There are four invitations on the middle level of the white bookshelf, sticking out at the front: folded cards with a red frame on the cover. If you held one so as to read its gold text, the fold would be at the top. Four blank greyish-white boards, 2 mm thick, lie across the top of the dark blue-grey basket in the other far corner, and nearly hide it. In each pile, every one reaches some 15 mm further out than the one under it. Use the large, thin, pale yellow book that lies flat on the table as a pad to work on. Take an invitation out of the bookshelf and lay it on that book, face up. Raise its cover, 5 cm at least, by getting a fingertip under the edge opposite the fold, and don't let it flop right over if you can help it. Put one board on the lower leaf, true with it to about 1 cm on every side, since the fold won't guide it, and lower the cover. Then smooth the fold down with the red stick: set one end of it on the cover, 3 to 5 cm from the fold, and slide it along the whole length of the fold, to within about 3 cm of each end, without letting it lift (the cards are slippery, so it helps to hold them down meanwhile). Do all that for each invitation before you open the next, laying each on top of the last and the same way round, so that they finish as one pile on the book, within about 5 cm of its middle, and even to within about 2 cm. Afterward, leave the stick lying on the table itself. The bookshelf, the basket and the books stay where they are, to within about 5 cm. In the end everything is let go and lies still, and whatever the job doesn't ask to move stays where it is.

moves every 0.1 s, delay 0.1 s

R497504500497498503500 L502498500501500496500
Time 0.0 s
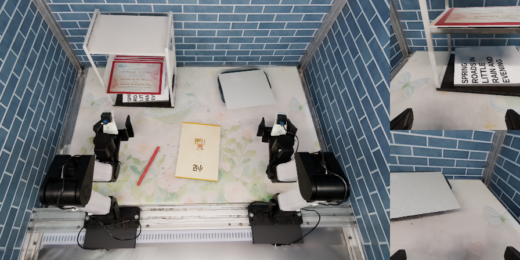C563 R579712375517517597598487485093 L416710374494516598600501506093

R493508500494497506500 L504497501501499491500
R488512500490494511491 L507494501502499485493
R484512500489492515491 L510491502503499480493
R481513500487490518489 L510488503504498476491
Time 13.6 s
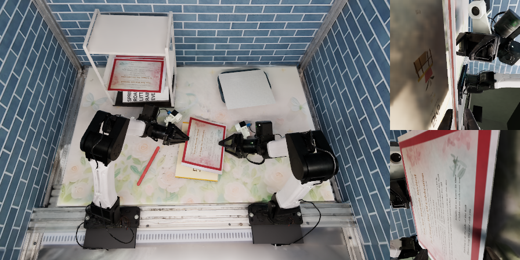C563 R524733352412543518542590491052 L489726357596521481521402497012

R498500496 L501507503501499505500
R499499498 L501509502501499508500
L501512501502500512505
L500514500503500515505
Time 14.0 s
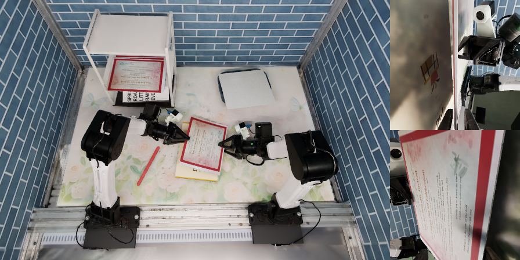C563 R524733351411543517542590491052 L490727357595526481525403496013

L499517499503500518507
L497519498503499519500
L497516499503499518505
L497513500503499516500
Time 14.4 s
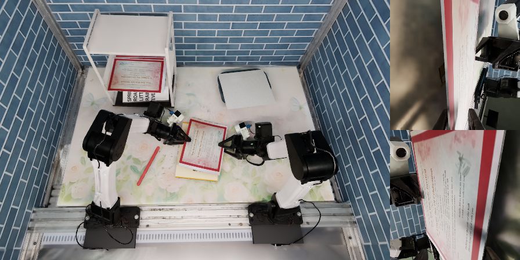C563 R524733351411543517542590491052 L490732357589541481541409494020

L497506501503499511500
L497501502503499507500
L492497503502499503500
L488494505
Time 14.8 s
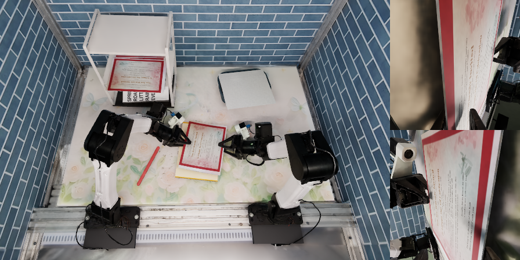C563 R524733351411543517542590491052 L490736356584551482550414493022

L485492506504499501500
L484490506506498501500
L487487507511495502495
L490483506515493503495
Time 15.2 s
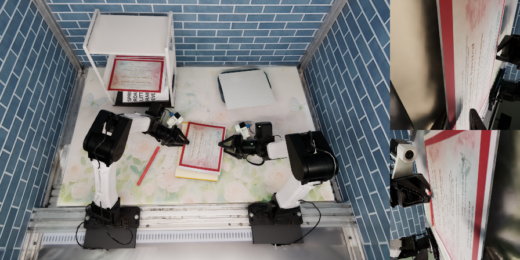C563 R524733351411543518542590492052 L487736357583553483552415490021

L495479506520491504491
L498476510524490505494
L503481511526489506495
L507485512527489508500
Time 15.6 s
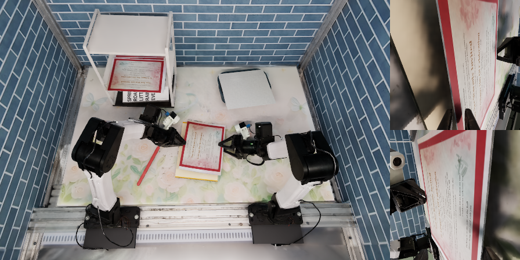C563 R524733351411543517542590492052 L485732355580559499558421478013

L510491512527488510500
L511492513527488511500
L511491514526488512500
L510491515526488514500
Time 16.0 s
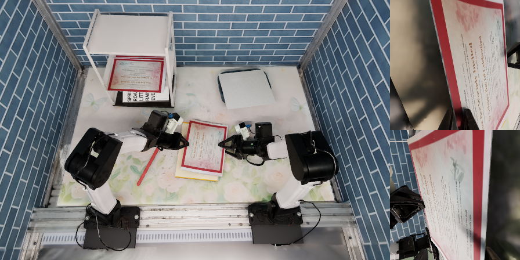C563 R524733351412543517542590491052 L489732354573566515567433467012

L509495512524488517495
R499498502 L509497510523489518495
R497496502501498502500 L507500508518492514495
R497496502 L499507505513493516490
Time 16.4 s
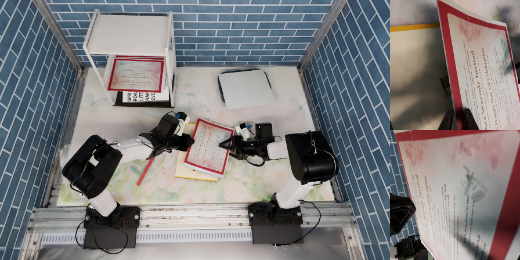C563 R524734351412545518543589490052 L496728357562569537577452459011

R498496502 L494512502509493518490
R498496502 L495513502510493521491
R497496502 L494515502509494519491
R497496503502498502500 L494519501508495520491
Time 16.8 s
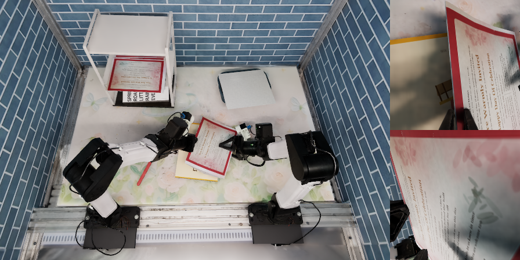C563 R524734350412544517543590489052 L499725357555571544583461459010

R497496503 L490524500505494522492
R498498503 L486527499503495521492
R499499502 L481530498501495519493
L478532496499496517493
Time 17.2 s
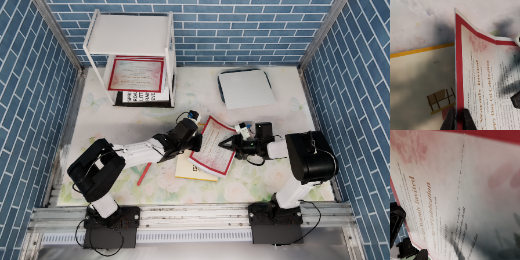C563 R524733351411543517542590491052 L502723358550571550586469459009

L477533496499497516493
L477533496498497515493
L477533496498497515493
L477533496498497515493
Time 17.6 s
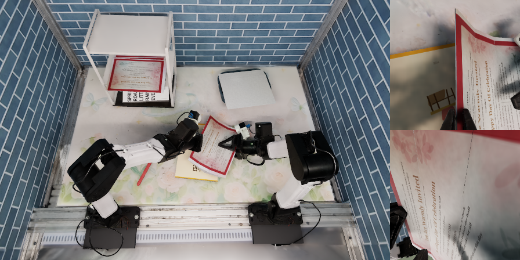C563 R524733351411543516542590491052 L502723358550571550586469459009

L477533496498497515493
L477533496498497515493
L480527497498497511493
L484521498497497506493
L489512499496496499493
L495503500494497492493
L496502498492496485493
